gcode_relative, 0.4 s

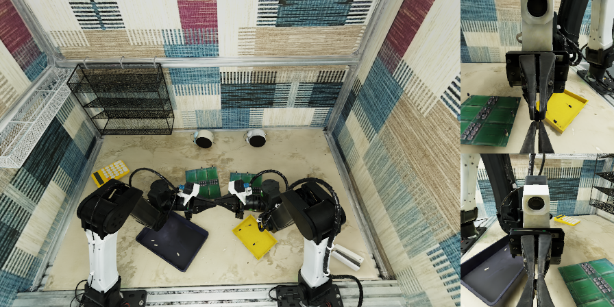R 278 -26 132, 8 100 -1, 100 -8 -3, 4. L 279 -4 109, -8 -100 -1, -100 8 3, 3. Camera -127 -61 884, 63 -1 -77, -3 -100 -1

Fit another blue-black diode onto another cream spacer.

T1 G91 G1 X1.9 Y0.5 Z1.3 A0.3 B-0.6 C-0.1 S3.0
T2 G91 G1 X1.1 Y0.4 Z-1.8 A0.5 B1.0 C0.3 S0.0
